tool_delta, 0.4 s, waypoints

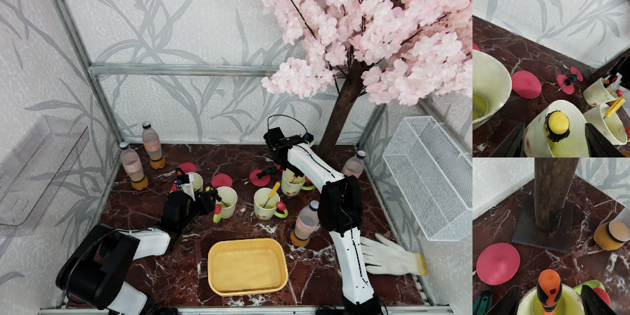R 270 757 653, 57 70 43, 67 -9 -74, 61. L -84 760 512, 46 31 83, 79 -57 -22, 62. Camera 886, 2 74 67, 100 -2 0

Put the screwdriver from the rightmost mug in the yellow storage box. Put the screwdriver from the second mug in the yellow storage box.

R503498517501501501499 L506501516500503502499
